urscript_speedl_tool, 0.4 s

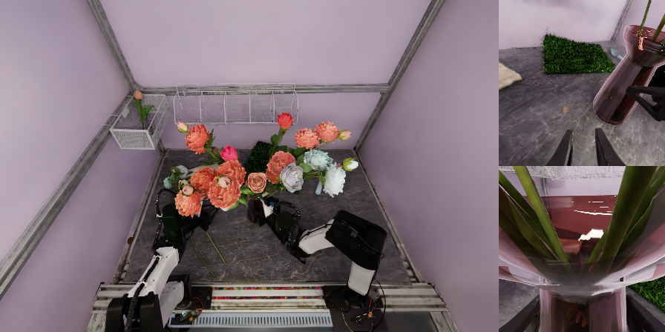R 28 746 444, -54 7 84, 84 -1 54, 78. L -146 731 408, 65 29 70, 76 -24 -61, 23. Camera 878, -1 76 65, 100 1 0

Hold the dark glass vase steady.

speedl(in_tool([-0.001, -0.008, -0.003, -0.60, 0.00, -0.01]), a=5) # right
rq_move(156) # right
speedl(in_tool([0.034, 0.052, 0.000, -0.19, 0.31, 0.26]), a=5) # left
rq_move(192) # left
